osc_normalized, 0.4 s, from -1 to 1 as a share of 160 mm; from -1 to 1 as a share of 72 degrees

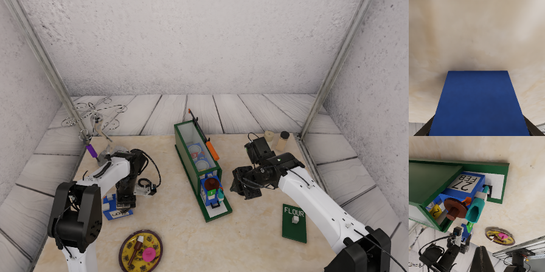R 310 -123 199, 22 45 -87, -91 -22 -34, 0. L 348 295 50, -8 32 -94, -97 -26 0, 70. Camera -75 5 863, 69 -4 -72, -4 -100 2

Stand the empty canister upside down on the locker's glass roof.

[-0.129, 0.050, -0.014, -0.038, -0.270, -0.049, 1.00, 0.000, 0.000, 0.000, 0.000, 0.000, 0.000, 0.38]
